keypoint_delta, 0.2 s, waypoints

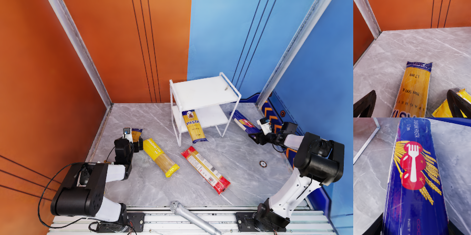R 480 745 500, -39 61 69, 89 3 46, 61. L -266 702 440, -14 37 92, 99 10 11, 96. Camera 792, 0 76 65, 100 1 0

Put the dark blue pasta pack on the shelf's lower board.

R494445465540489533467477498 L500500500500500500500500500
